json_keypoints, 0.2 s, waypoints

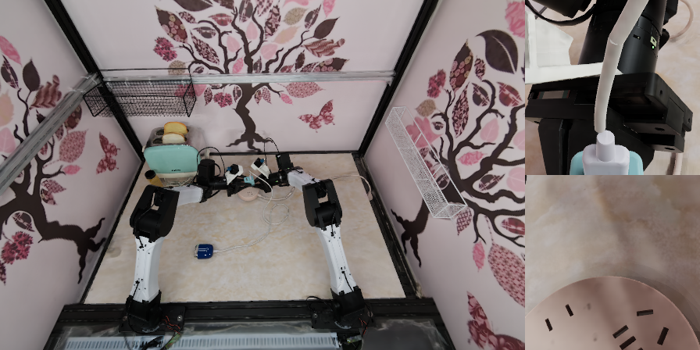R 516 -13 42, 9 89 -44, 92 -25 -30, 0. L 485 8 99, 23 -94 -24, -97 -20 -13, 26. Camera -123 -56 869, 64 0 -77, -2 -100 -1
{"right": {"points": [505.0, -119.7, 95.2, 507.0, -10.2, 45.1, 525.4, -15.1, 39.1]}, "left": {"points": [458.0, 121.0, 128.4, 463.0, 3.3, 96.3, 507.7, 12.5, 102.5]}}

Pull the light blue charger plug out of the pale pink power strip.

{"right": {"points": [502.6, -120.2, 89.4, 503.3, -11.2, 38.2, 521.6, -16.2, 31.8]}, "left": {"points": [458.5, 120.6, 131.4, 476.1, 5.0, 102.7, 495.5, 9.0, 105.5]}}
